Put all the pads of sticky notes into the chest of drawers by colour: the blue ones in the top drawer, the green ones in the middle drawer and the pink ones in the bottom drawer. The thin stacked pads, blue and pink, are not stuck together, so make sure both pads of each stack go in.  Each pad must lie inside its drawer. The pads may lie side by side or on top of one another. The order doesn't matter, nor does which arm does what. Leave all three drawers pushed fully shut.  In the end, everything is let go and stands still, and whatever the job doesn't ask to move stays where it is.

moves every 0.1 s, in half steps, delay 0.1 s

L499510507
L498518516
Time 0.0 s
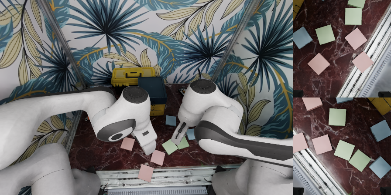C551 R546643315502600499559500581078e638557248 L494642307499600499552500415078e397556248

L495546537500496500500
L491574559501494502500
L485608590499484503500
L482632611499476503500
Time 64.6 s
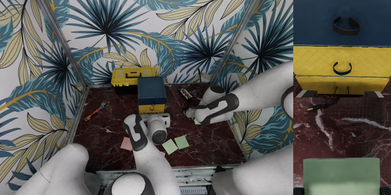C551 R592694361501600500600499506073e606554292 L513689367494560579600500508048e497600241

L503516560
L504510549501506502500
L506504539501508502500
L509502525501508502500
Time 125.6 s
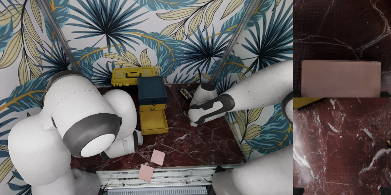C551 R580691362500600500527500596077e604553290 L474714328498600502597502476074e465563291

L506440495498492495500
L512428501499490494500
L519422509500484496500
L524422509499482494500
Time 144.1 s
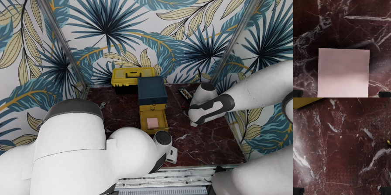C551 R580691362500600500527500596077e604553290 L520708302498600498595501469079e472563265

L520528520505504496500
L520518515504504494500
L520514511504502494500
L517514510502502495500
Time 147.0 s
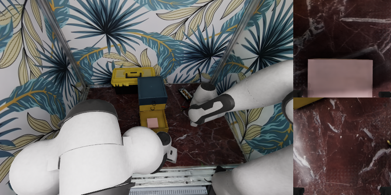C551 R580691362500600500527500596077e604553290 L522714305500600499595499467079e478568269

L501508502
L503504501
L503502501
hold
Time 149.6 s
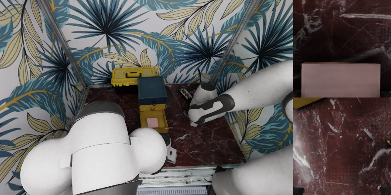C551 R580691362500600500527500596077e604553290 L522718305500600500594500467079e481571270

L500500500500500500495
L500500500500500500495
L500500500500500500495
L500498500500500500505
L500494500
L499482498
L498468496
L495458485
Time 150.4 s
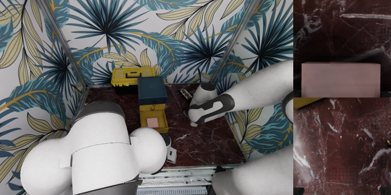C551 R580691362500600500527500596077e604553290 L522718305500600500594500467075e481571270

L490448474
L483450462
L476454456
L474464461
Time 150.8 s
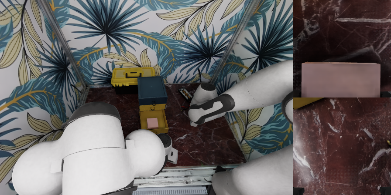C551 R580691362500600500527500596077e604553290 L523714304502600502594499466075e479568267

L475472469497496503500
L478478479497496503500
L481482487497496503500
L484482489
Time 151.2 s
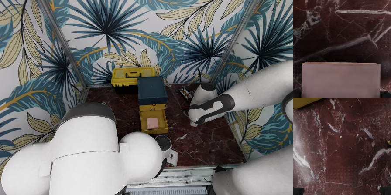C551 R580691362500600500527500596077e604553290 L522712301502600501594499466075e476566266

L484482489
L486482489
L488484488
L491488491
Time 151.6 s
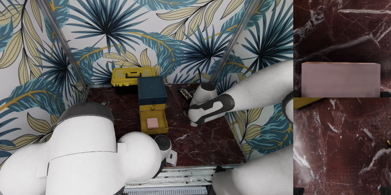C551 R580691362500600500527500596077e604553290 L521711300501600501594500467075e475565265

L495492494
hold
hold
L501504502
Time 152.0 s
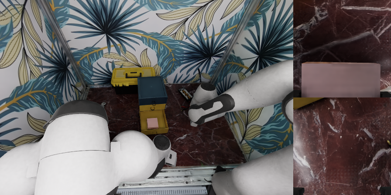C551 R580691362500600500527500596077e604553290 L520710299500600500595500468075e473564265

L502504504
L502504504
L502504504
L502504504
L502504504
L502504504
L502504504
L500502515
L501498528
L498480560502496499500
L500464588502490499500
L497430617505476498500
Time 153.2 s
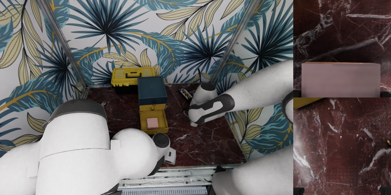C551 R580691362500600500527500596077e604553290 L519709302500600501595500468075e473564266

L498400632509462496500
L497388641511454495500
L498390643510452493500
L497418641506458495500
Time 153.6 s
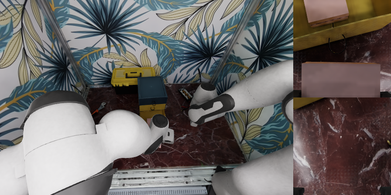C551 R580691362500600500527500596077e604553290 L517697327499600508599502486075e467560269

L496446644505464496500
L500482627504472498500
L501508616503478501500
L505542585502486504500
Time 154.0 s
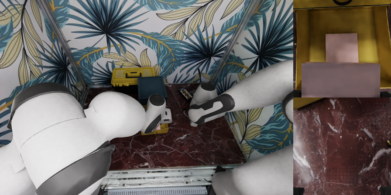C551 R580691362500600500527500596077e604553290 L515687349500599512600499505075e465559274

L511566559501494502500
L515574533e566552536
L516570521
L516558517
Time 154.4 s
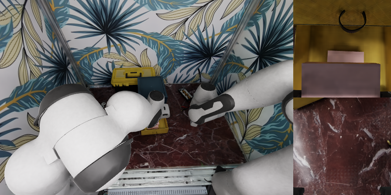C551 R580691362500600500527500596077e604553290 L514694357498599512599501511075e472565278

L514548516
L514542516
L514542516
L514546516
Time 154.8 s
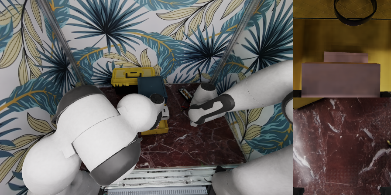C551 R580691362500600500527500596077e604553290 L514701358497599511599502511075e477569281

L514548516
L513544514
L513540514
L512528512
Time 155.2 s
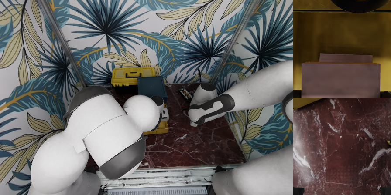C551 R580691362500600500527500596077e604553290 L514706359497599511599502510075e480572284

L513518510
L512516508502502495514
L512518508
L512522508514502496500
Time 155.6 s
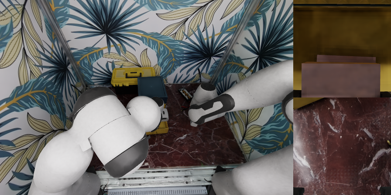C551 R580691362500600500527500596077e604553290 L514709360496599511599503511076e482575285

L510524509525502498500
L510520507532502499500
L508516499535502500500
L504514494527498501500
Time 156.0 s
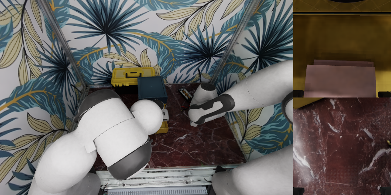C551 R580691362500600500527500596077e604553290 L515709362497598521600501509077e484577284

L500516491518498501500
L500518491497496499500
L499520492481496497500
L500520489470496496500
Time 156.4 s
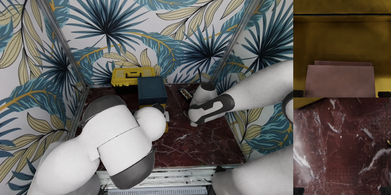C551 R580691362500600500527500596077e604553290 L516709362497596528600501508077e486578281

L500518489461498496500
L501518488467500495500
L501516488479500496500
L502512486488502497500
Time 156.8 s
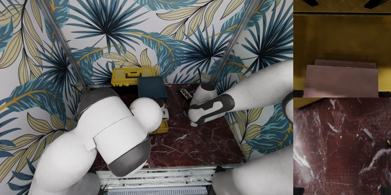C551 R580691362500600500527500596077e604553290 L515710362498599515599501510077e483576286

L503508483495502498500
L503500483
L504492485
L504490485
L504486485
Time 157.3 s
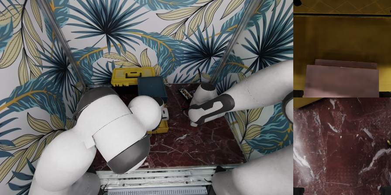C551 R580691362500600500527500596077e604553290 L515710362498599513599501511077e482576287

L502486486
L501488487
L501490487
L499490487
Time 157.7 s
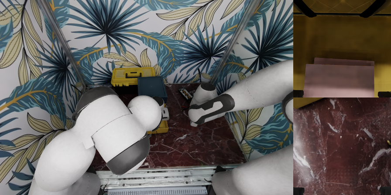C551 R580691362500600500527500596077e604553290 L516709362498599513599501510077e482576286

L500490489
L498492490
L499494492
L498496495
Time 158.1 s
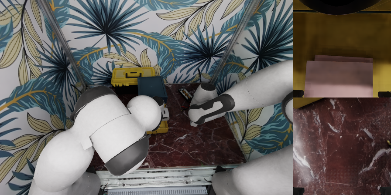C551 R580691362500600500527500596077e604553290 L516708361498599512599500510077e482575286

hold
hold
hold
hold
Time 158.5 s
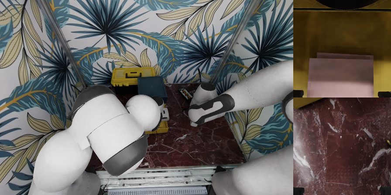C551 R580691362500600500527500596077e604553290 L515708360499599512600500510077e481574285

hold
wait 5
L502488499
L503476497
L502444490
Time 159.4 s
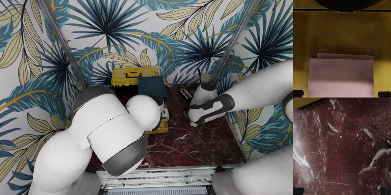C551 R580691362500600500527500596077e604553290 L515707360499599512600500509077e481573285

L503418483
L496412467504500500473
L490416452506498499473
L473444416516496502488
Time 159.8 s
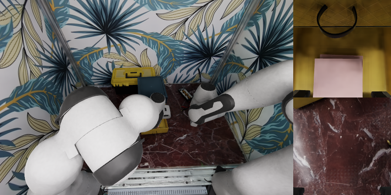C551 R580691362500600500527500596077e604553290 L516697360499599514600500508053e477569279

L463470387525496502509
L463506363538496503500
L469534352549498502500
L486564366559498504500
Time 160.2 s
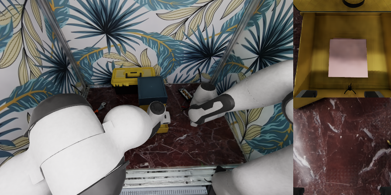C551 R580691362500600500527500596077e604553290 L513693345497597525600501509049e472564266

L500584393568500505500
L520588445569498507500
L536590486568498505500
L540578530557500505500
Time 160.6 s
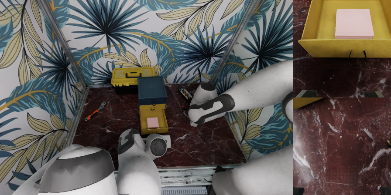C551 R580691362500600500527500596077e604553290 L513703325495588547600501509049e480575242

L543564562547500501500
L535546588530500500500
L527532600519500498500
L517524593509498496500
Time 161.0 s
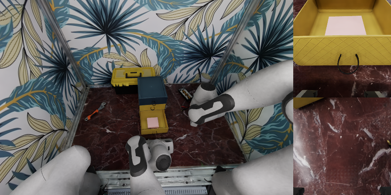C551 R580691362500600500527500596077e604553290 L517709331493576564600502509049e489595228

L511522583
L508520573
L508522567
L509522575
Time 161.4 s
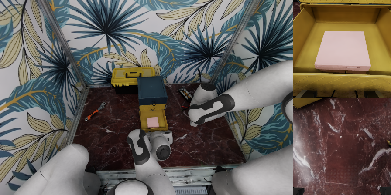C551 R580691362500600500527500596077e604553290 L517710344492574567599500512049e495599236

L509522584500506500500
L506522593500506500500
L507522600499506498500
L505522601499506498500
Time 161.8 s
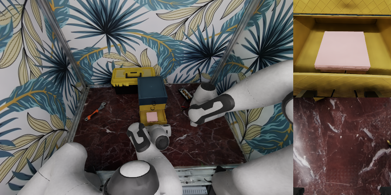C551 R580691362500600500527500596077e604553290 L516709356491574567599501512049e499599247

L503522601499506498500
L503522591499506498500
L503522580499506498500
L503524560499506498500
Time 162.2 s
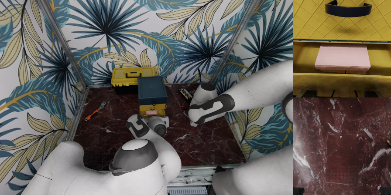C551 R580691362500600500527500596077e604553290 L514709370491574566599501512049e501600260

L504524544499506498500
L505524531501506497500
L504524524502506499500
L505524517500506500500
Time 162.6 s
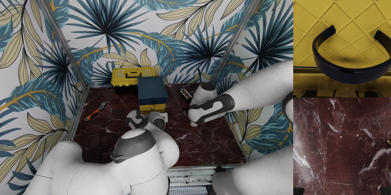C551 R580691362500600500527500596077e604553290 L513709377491574566599501512049e501600267

L507524510500506500500
L508524508499506498500
L509524505499506498500
L509522505499506498500
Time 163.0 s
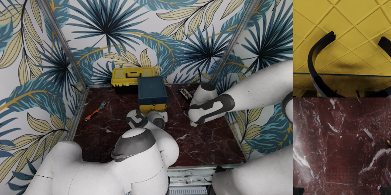C551 R580691362500600500527500596077e604553290 L513709378491574567599501512049e501601268

L509522505499506498500
L507520506
L504514505
L503508503
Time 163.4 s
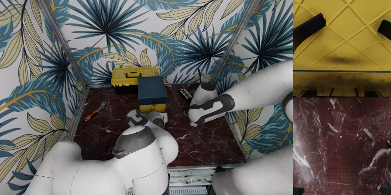C551 R580691362500600500527500596077e604553290 L513711378493575566600501509049e501601270

L503502501
hold
hold
hold
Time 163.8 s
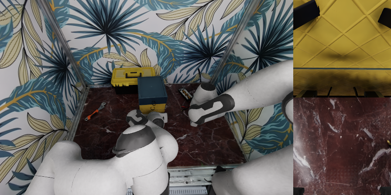C551 R580691362500600500527500596077e604553290 L514712379494575566600500509049e502602271

hold
hold
hold
L501498487
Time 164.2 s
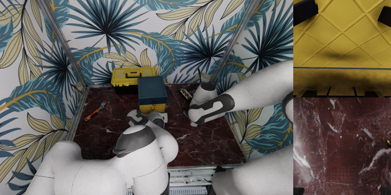C551 R580691362500600500527500596077e604553290 L514713379494575566600500509049e502602271

L501496473
L504492439501500502529
L506488405501500502529
L501464394501498502516
L496440397
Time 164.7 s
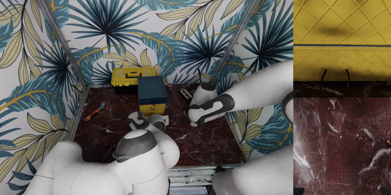C551 R580691362500600500527500596077e604553290 L517713373495574567600500508080e502601265

L489398406
L483368413496494502500
L481364417494492501500
L477376418489492500500
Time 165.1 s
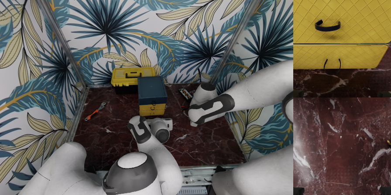C551 R580691362500600500527500596077e604553290 L520700362496571571600499507076e498596249

L472414427487494501500
L469446439486496504500
L467476456486498504500
L467492471487498506500
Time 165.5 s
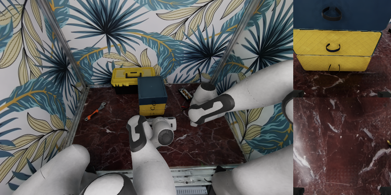C551 R580691362500600500527500596077e604553290 L520685355496571570600498508076e489587237

L469500479489498505500
L472502482489498505500
L476502480489498505500
L476502480489498505500
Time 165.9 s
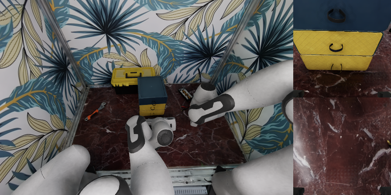C551 R580691362500600500527500596077e604553290 L519685354495571570600498509076e487586236

L481500482491500504500
L487500486493500503500
L494500492
hold
